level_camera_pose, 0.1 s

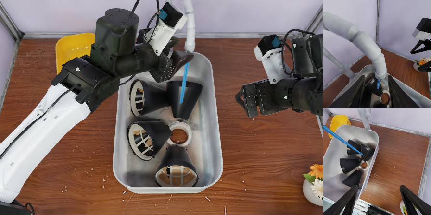R 220 531 307, -24 83 50, 94 8 33, 90. L 46 483 391, 78 37 51, 55 -2 -83, 50. Camera 853, 1 89 45, 100 -1 0
R555633327476583550594508533090 L512621348578537551555498417050

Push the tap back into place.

R557631325476583550590501543090 L515619349579534552555499417050
